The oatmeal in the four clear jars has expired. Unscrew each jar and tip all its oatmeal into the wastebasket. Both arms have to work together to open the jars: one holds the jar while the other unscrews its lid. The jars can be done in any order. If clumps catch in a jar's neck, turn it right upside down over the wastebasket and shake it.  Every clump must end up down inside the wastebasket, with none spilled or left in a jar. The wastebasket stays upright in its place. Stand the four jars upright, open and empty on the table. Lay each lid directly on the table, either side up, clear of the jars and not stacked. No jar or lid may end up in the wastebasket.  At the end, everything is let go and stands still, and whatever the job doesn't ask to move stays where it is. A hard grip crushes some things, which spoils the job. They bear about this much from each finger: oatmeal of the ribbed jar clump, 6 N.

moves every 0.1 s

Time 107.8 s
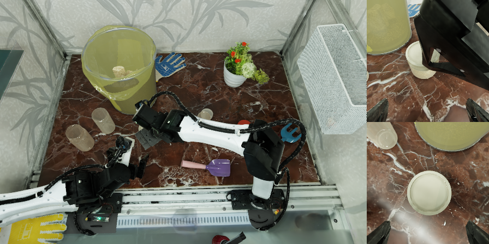C562 R475691345467586539576499565093 L460694326532550580593498464093

R498495507503503503500 L464498513500499509500
R498496506503503502500 L469495511501499507500
R499496505502503502500 L474486510505500505500
R500497503 L480480509508502505500
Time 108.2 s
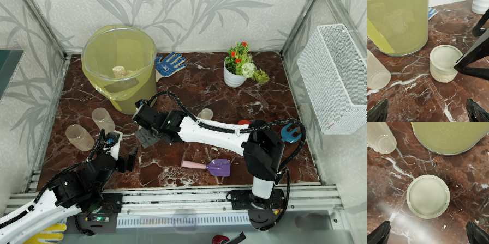C562 R475691346467585542577499563093 L450691331526549583595500470093

R500498502 L479469511512501502500
L484472509511501502500
L490465507513503503500
L494456507516504503500
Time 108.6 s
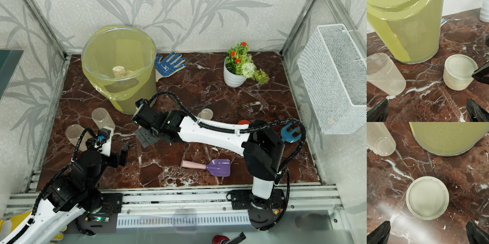C562 R475690346467584543578500562093 L443685335522541589596506473093

L493448509520502501500
L497440509523503500500
L503437507524506500500
L506441505522507500500
